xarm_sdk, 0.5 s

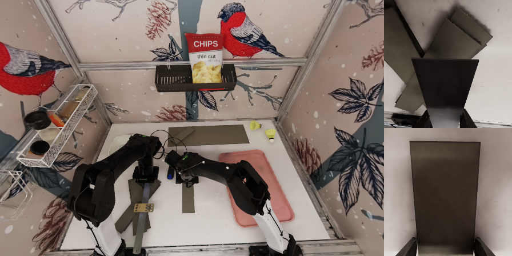R 321 38 14, 25 0 -97, 1 -100 0, 56. L 260 218 86, -26 9 -96, 0 -100 -9, 27. Camera -62 18 811, 68 -1 -73, -2 -100 -1
right.set_servo_cartesian([320.6, 38.5, 14.1, 179.9, -14.2, 0.4])
right.set_gripper_position(535)
left.set_servo_cartesian([259.8, 218.1, 85.9, -174.4, 15.3, 1.7])
left.set_gripper_position(256)

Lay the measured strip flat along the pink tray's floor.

right.set_servo_cartesian([319.5, 18.6, 60.5, 179.0, -14.0, 1.2])
right.set_gripper_position(412)
left.set_servo_cartesian([259.8, 218.1, 85.8, -174.4, 15.3, 1.8])
left.set_gripper_position(126)
